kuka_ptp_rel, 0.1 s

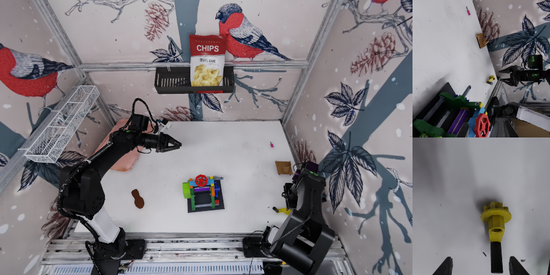R joints -34 69 45 -60 3 63, 161 -420 91, 7 -9 -99, -99 11 -8, 46. L joints -12 100 82 -36 64 -18, 363 70 244, 6 -93 -37, -33 -37 87, 31. Camera -127 -58 881, 64 0 -77, -1 -100 -1

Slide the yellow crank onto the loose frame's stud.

R: PTP_REL {A1 0.01, A2 -0.01, A3 -0.87, A4 0.92, A5 -0.03, A6 0.01}
R: GRIP(46.9)
L: GRIP(30.4)
